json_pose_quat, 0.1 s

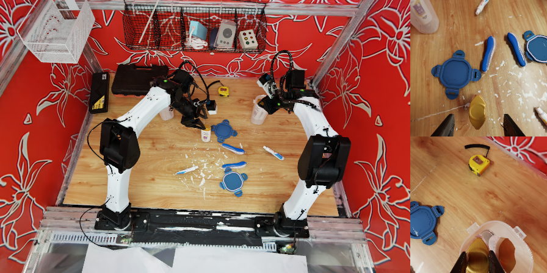R 475 -239 156, 50 42 -76, 65 -76 0, 25. L 368 8 152, -9 -63 -77, -99 13 0, 49. Camera -112 -10 908, 48 1 -88, 4 -100 1
{"right": {"position": [0.475, -0.239, 0.156], "rotation": [0.120, -0.880, -0.325, -0.326], "gripper": 0.025}, "left": {"position": [0.368, 0.008, 0.152], "rotation": [0.256, 0.619, -0.708, 0.224], "gripper": 0.049}}

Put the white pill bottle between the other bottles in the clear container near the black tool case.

{"right": {"gripper": 0.000}, "left": {"position": [0.371, 0.004, 0.138], "rotation": [0.262, 0.597, -0.725, 0.222], "gripper": 0.050}}
